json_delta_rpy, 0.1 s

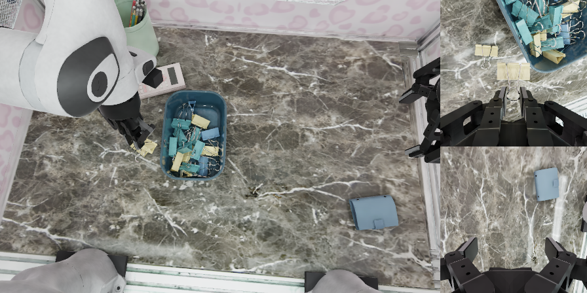R 335 -305 313, 1 1 -100, -100 -2 -1, 85. L 317 199 166, -32 0 -95, -41 -90 14, 17. Camera 147 -3 754, 28 2 -96, 8 -100 0

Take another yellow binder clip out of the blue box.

{"left": {"position": {"x": -7.4, "y": 5.8, "z": -11.1}, "rotation": {"roll": -0.1, "pitch": 0.6, "yaw": 0.0}, "grip": 0.00}}
